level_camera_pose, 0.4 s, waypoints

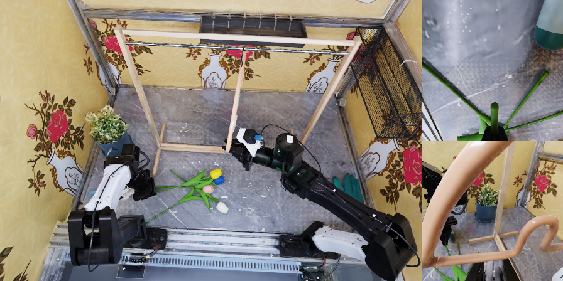R 55 671 405, -91 10 40, 39 -12 91, 18. L -211 912 341, 31 95 1, -20 6 98, 4. Camera 981, 1 85 53, 100 -1 0
R514668351409510540539488591018 L447728335531595501480506598004

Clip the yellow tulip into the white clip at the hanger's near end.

R514670351408508539539489592000 L456721345544588520504476597000
